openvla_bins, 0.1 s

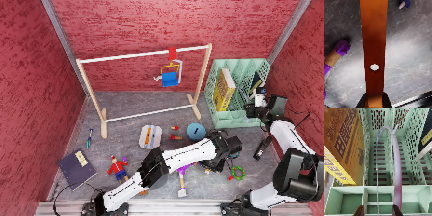R 454 -8 891, -6 -29 96, 100 -4 6, 30. L 221 279 803, 7 61 79, 90 30 -31, 17. Camera 890, 2 -63 -77

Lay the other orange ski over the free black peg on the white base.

128 128 128 128 128 128 84 125 119 129 130 128 123 0
